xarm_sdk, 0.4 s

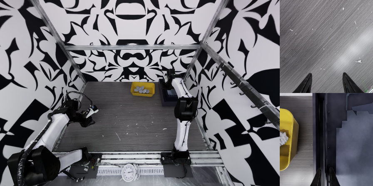R 539 -306 126, 40 1 -91, 1 -100 -1, 15. L 238 303 106, 23 -27 -93, -73 -68 2, 54. Camera -49 -55 801, 62 -1 -78, -1 -100 1
right.set_servo_cartesian([539.2, -305.5, 126.0, -179.6, -23.9, 0.5])
right.set_gripper_position(139)
left.set_servo_cartesian([237.6, 303.4, 105.8, 179.0, -20.8, -46.5])
left.set_gripper_position(487)

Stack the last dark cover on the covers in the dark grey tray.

right.set_servo_cartesian([487.6, -300.8, 179.8, -180.0, -26.9, -1.5])
right.set_gripper_position(162)
left.set_servo_cartesian([237.3, 303.3, 105.6, 178.9, -20.7, -46.5])
left.set_gripper_position(497)
